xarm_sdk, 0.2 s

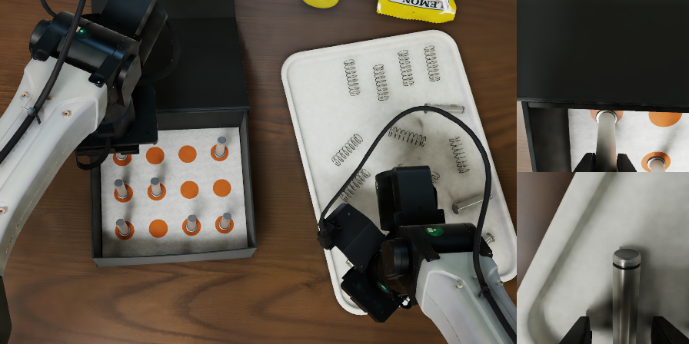R 230 -235 18, -2 0 -100, 71 -71 -1, 30. L 390 88 85, 0 0 -100, 9 -100 0, 10. Camera 158 1 872, 24 -10 -96, 0 -99 11
right.set_servo_cartesian([229.9, -235.1, 17.8, -179.3, 0.9, 44.9])
right.set_gripper_position(279)
left.set_servo_cartesian([390.0, 88.3, 84.8, 179.8, 0.2, 5.2])
left.set_gripper_position(95)

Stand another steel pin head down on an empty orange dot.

right.set_servo_cartesian([230.0, -235.2, 17.8, -179.3, 0.9, 44.9])
right.set_gripper_position(282)
left.set_servo_cartesian([389.1, 88.2, 81.7, 180.0, 0.5, 5.2])
left.set_gripper_position(0)
